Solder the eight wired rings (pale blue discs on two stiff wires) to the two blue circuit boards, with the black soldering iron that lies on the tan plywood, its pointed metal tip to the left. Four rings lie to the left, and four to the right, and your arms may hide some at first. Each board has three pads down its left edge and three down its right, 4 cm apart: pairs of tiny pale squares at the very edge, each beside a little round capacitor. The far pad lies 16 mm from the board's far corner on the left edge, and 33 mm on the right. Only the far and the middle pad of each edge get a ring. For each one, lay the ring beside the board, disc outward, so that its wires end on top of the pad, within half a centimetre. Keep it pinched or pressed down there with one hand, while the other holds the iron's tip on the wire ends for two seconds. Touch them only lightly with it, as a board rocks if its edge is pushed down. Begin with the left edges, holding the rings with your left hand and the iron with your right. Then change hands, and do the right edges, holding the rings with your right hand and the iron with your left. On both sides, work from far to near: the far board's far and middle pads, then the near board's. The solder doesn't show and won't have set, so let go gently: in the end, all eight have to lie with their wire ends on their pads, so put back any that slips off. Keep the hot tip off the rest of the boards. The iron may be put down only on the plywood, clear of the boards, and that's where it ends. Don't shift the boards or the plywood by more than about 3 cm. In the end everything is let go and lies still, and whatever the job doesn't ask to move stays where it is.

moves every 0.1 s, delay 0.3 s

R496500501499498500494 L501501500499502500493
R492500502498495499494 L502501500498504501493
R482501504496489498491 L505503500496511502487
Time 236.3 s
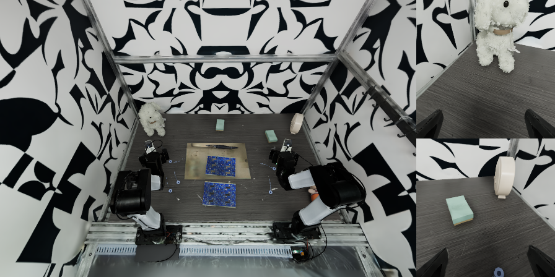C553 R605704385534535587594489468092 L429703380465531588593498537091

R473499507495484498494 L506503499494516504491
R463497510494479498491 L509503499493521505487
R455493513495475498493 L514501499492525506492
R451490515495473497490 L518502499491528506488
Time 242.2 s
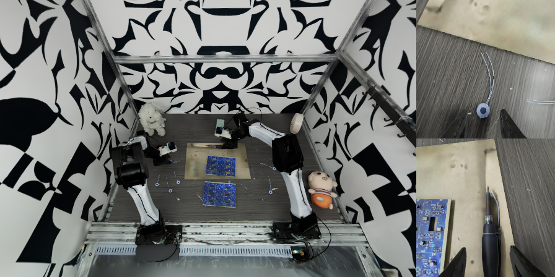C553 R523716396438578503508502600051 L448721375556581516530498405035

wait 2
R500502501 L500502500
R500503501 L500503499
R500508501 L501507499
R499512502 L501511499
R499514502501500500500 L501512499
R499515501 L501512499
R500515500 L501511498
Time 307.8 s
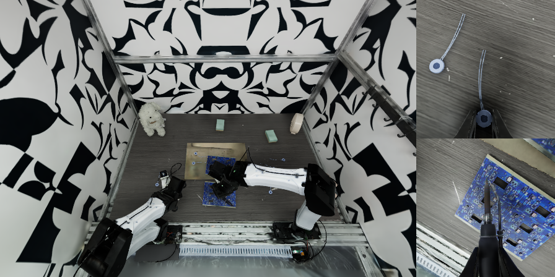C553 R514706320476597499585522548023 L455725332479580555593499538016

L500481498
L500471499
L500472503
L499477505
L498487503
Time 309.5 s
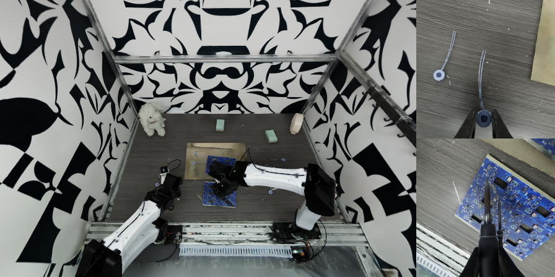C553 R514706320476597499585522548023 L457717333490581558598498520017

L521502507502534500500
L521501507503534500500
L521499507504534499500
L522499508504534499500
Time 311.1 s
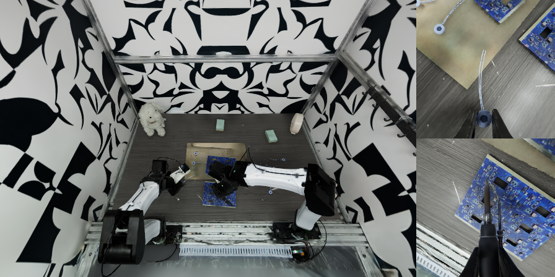C553 R514706320476597499585522548023 L471718339547581534560498420017

L519496497502533495500
L519497496501532495500
L518497494500530494500
L517500492499525494500
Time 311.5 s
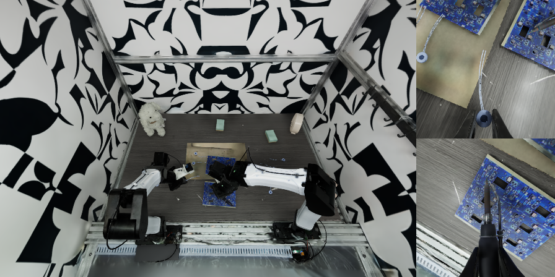C553 R514706320476597499585522548023 L474717342556580520534500406017

L514503491498520494500
L511506489498513495500
L509508491498508495500
L508508492498505495500
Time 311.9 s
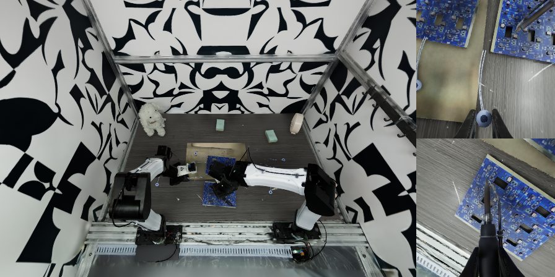C553 R514706320476597499585522548023 L477717344560580507508502400017

L507510493497503495500
L507510493497502495500
L507510493497502495500
L507511492497502495500
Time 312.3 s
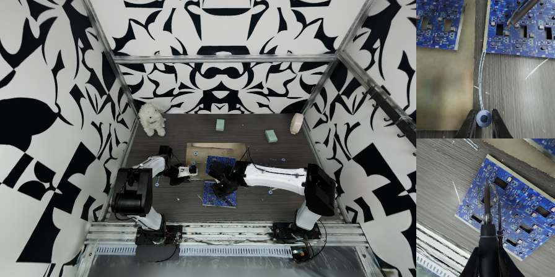C553 R514706320475597499585522548023 L478719343560580501500501400017

L507510491497502495500
L507509491497501495500
L507506491497501495500
L507504492497501495500
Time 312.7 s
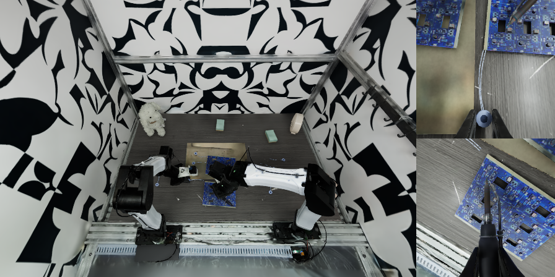C553 R514706320475597499585522548023 L478721344560580502500502400017

L507503491496501495500
L507504491496501495500
L507504491496501495500
L506503492497501495500
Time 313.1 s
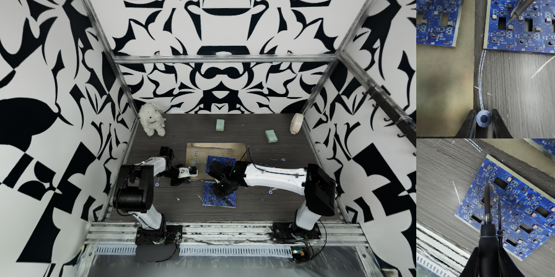C553 R514706320475597499585522548023 L478722344560580502500503400017

L504501494498501497500
L502499498
hold
hold
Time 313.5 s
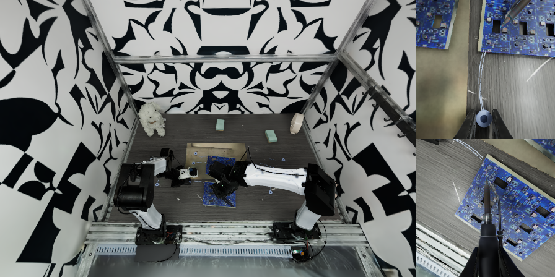C553 R514706320475597499585522548023 L479723342563578499499500400017

hold
hold
R499500502 L500500499
R497500503
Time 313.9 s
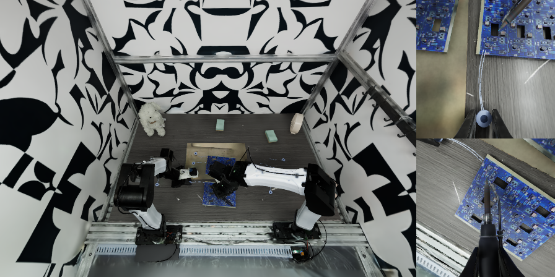C553 R514706320475597499585522548023 L480723342564577499499500400017

R493500507 L500501498
R489500510 L500502498
R490501509 L500502498
R494504508 L500504498
R496504508 L500505499
R497504506 L500505499
R498506505 L499505500
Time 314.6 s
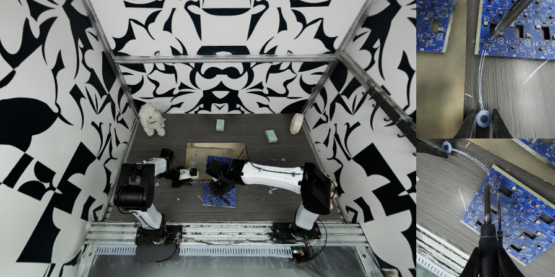C553 R510705322474597500585523548023 L480723341564577499498500400017

R500508503 L499505501
R500510502 L499505501
R500513502 L499504501
R500513502 L499503501
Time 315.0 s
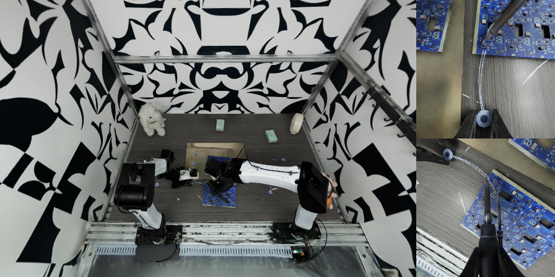C553 R509706323475597500585522548023 L480724341564577498498499400017

R501513502 L499502501
R503512501 L499502501
R503511501
R503511501
